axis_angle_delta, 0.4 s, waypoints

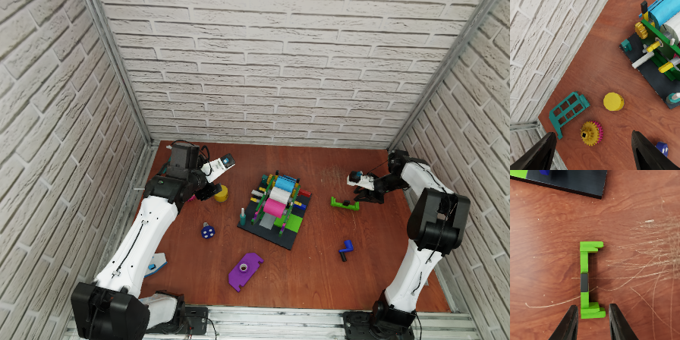R 421 -317 86, 15 48 -86, 98 -20 6, 31. L 359 215 267, 69 -26 -68, -69 -54 -49, 72. Camera -111 93 905, 61 -2 -79, 2 -100 4

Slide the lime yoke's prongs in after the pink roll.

right position: -0.8 0.3 -0.7; rotation: -0.01 0.98 0.22 2.7; gripper: 3.2
left position: -4.8 3.6 -1.3; rotation: -0.69 0.56 0.46 21.3; gripper: 7.2
